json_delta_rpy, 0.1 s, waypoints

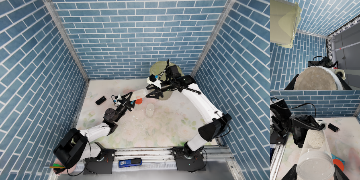R 288 -27 352, 1 89 -46, 100 -2 -2, 56. L 294 66 309, 70 -64 30, 1 43 90, 55. Camera -137 54 903, 63 0 -78, -2 -100 -1

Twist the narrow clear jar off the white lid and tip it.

{"right": {"position": {"x": -2.8, "y": -2.9, "z": 2.7}, "rotation": {"roll": -4.1, "pitch": -26.6, "yaw": 15.9}, "grip": 0.15}, "left": {"position": {"x": 0.8, "y": 0.6, "z": -1.6}, "rotation": {"roll": -0.6, "pitch": 0.1, "yaw": 0.0}, "grip": 0.15}}
